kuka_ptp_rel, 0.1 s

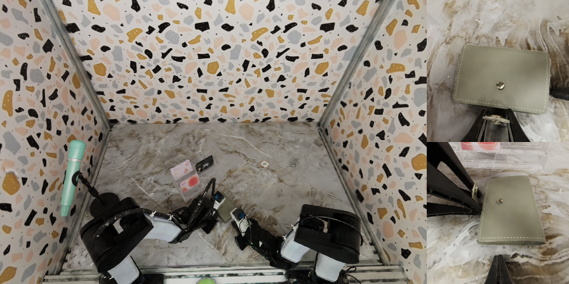R joints 64 102 12 55 21 14, 199 -46 13, 68 51 -53, 62 -79 2, 0. L joints -49 95 28 20 -3 -2, 239 33 25, 49 -51 -71, -73 -68 -1, 22. Camera -129 60 893, 65 -3 -76, -3 -100 2

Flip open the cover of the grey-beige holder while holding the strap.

R: PTP_REL {A1 -0.01, A2 0.52, A3 0.30, A4 0.27, A5 0.02, A6 -0.07}
L: GRIP(17.4)
